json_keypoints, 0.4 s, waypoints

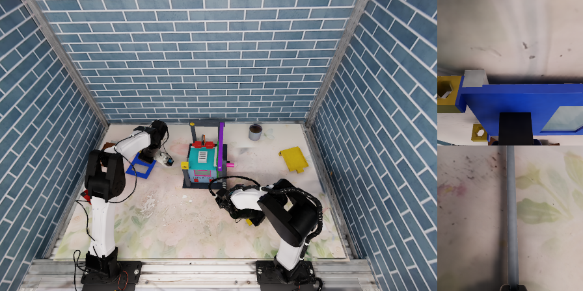R 216 -259 28, 27 -66 -70, -82 -53 19, 7. L 474 274 47, 21 45 -87, -95 30 -8, 22. Camera -120 -86 875, 63 1 -78, 0 -100 -2
{"right": {"points": [183.6, -179.1, 111.7, 227.3, -251.4, 25.3, 204.9, -265.9, 30.4]}, "left": {"points": [448.4, 220.5, 151.8, 454.0, 280.2, 45.8, 493.9, 267.7, 49.2]}}

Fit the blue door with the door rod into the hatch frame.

{"right": {"points": [176.1, -151.4, 183.2, 228.8, -216.7, 96.9, 213.2, -229.1, 99.0]}, "left": {"points": [435.8, 224.9, 213.3, 463.1, 267.0, 103.9, 481.7, 260.7, 107.9]}}
